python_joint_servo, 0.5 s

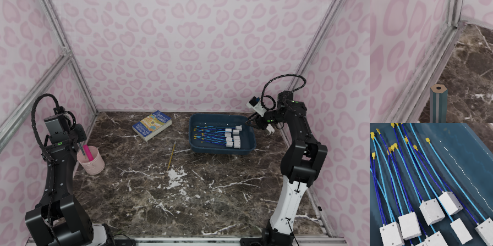R joints -14 124 119 -63 -42 -59, 509 -306 185, 41 61 -68, 82 -57 -2, 33. L joints 24 78 65 -19 0 0, 391 482 247, 77 34 -53, 41 -91 1, 6. Camera -133 39 890, 66 -3 -75, -2 -100 3
right.servo_j([-0.243, 2.165, 2.081, -1.107, -0.741, -1.037])
right.gripper.move(0.033)
left.servo_j([0.426, 1.364, 1.140, -0.327, 0.007, 0.006])
left.gripper.move(0.006)

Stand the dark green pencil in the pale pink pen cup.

right.gripper.move(0.032)
left.servo_j([0.460, 1.390, 1.128, -0.167, 0.061, 0.035])
left.gripper.move(0.000)
